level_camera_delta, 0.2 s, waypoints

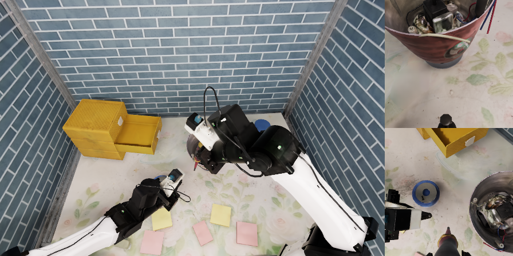R 23 490 321, -49 74 45, 64 -3 76, 22. L -57 700 324, 56 46 69, 71 16 -69, 2. Camera 861, -1 76 65, 100 1 0

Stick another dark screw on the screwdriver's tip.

R498490489500500505478 L521465507521505487498
